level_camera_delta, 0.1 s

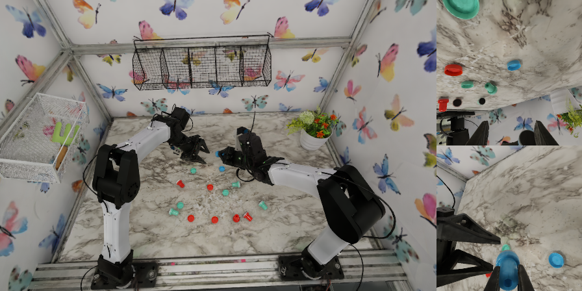R 10 665 482, -61 52 60, 74 64 20, 17. L -65 694 492, 64 77 -3, 29 -20 93, 47. Camera 808, -1 78 62, 100 1 0

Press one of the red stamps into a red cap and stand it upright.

R505530497490490472483 L466509476506511516501
